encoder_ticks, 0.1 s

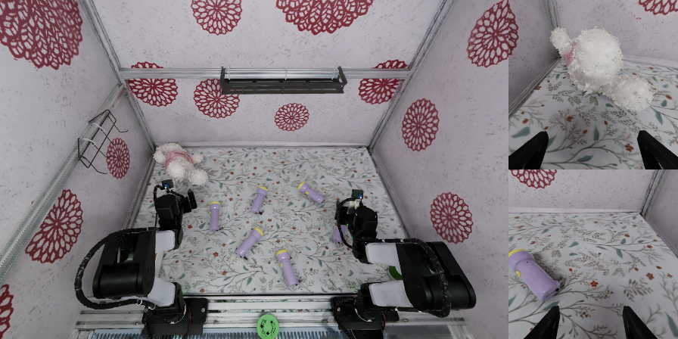R joints 1 80 13 45 7 2, 348 -315 96, 92 -9 -37, -9 -100 2, 59. L joints 4 87 23 43 -6 -5, 388 351 117, 92 17 -35, 20 -98 5, 94. Camera -131 53 888, 64 -1 -77, -1 -100 0
2065,2963,2193,2558,2123,2067,59,2096,3035,2305,2533,1977,1989,94

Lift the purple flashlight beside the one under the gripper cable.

2159,2814,2199,2299,2194,2109,59,2023,2973,2284,2502,1921,2007,94
